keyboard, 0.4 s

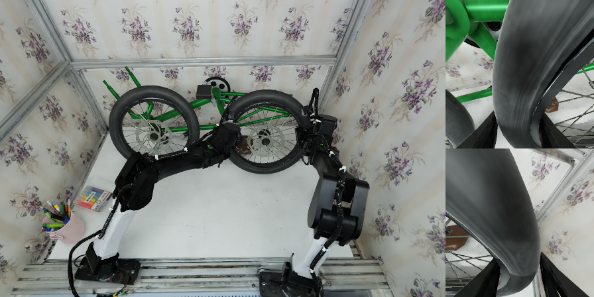R 335 605 655, 9 39 91, 96 -29 3, 58. L 11 631 669, 8 33 94, 98 14 -13, 56. Camera 840, 0 74 67, 100 0 0

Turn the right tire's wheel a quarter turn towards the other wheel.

R> x41 L> s1 x41
